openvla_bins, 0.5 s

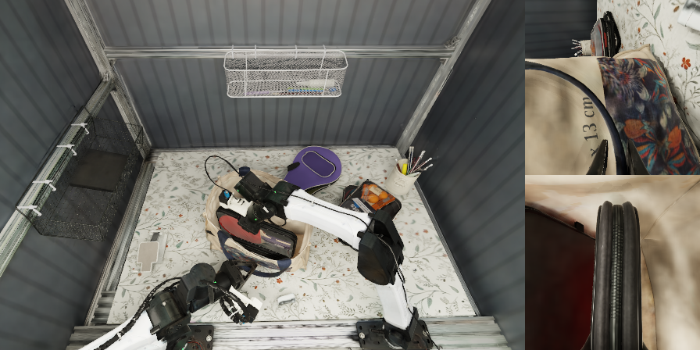R -59 148 851, -43 39 82, 39 -73 56, 16. L -31 258 747, 76 -21 62, -33 70 64, 15. Camera 893, -1 -63 -78

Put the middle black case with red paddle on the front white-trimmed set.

145 117 102 142 103 146 0 128 128 128 127 128 128 0
